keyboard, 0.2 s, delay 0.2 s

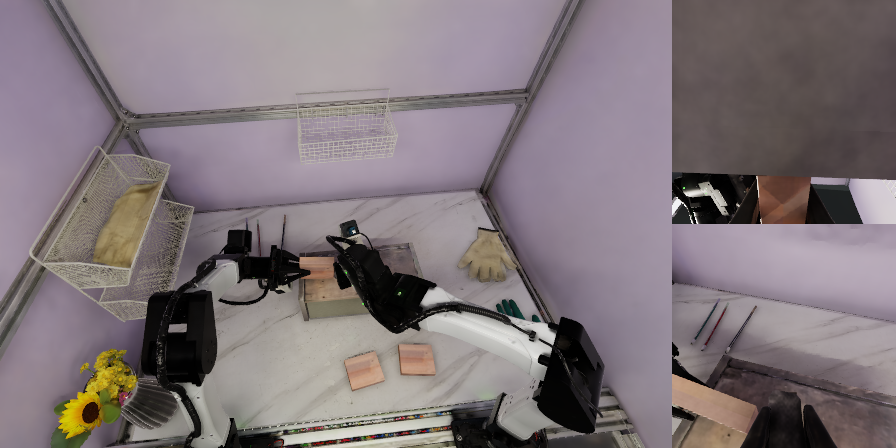R 15 633 421, -29 46 84, 94 -4 35, 22. L -90 699 420, 100 6 3, -3 1 100, 20. Camera 882, -1 78 63, 100 2 0

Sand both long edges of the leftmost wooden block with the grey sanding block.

R> a3 f3 s1 x22 L> a1 f1 x20
